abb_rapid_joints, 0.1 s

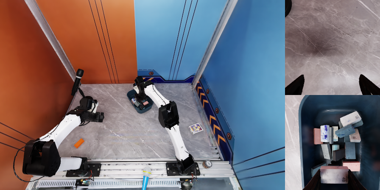R joints 28 138 132 -64 -2 -3, 483 -42 98, 28 19 -94, 53 -85 -1, 43. L joints -5 78 51 -36 0 0, 318 274 103, 46 -4 -89, -9 -100 0, 93. Camera -126 -61 874, 64 0 -76, -1 -100 -1
T_ROB_R: MoveAbsJ [28.2,138.4,131.9,-64.0,-2.3,-3.5], vmax, fine, tool0;
T_ROB_R: g_MoveTo 42.7;
T_ROB_L: MoveAbsJ [-5.2,77.7,51.0,-36.2,0.2,-0.2], vmax, fine, tool0;
T_ROB_L: g_MoveTo 92.9;

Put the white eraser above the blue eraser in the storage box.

T_ROB_R: MoveAbsJ [28.4,140.1,131.6,-61.8,-2.0,-3.1], vmax, fine, tool0;
T_ROB_R: g_MoveTo 31.6;
T_ROB_L: MoveAbsJ [-5.3,77.8,51.1,-36.4,0.4,-0.2], vmax, fine, tool0;
T_ROB_L: g_MoveTo 93.5;
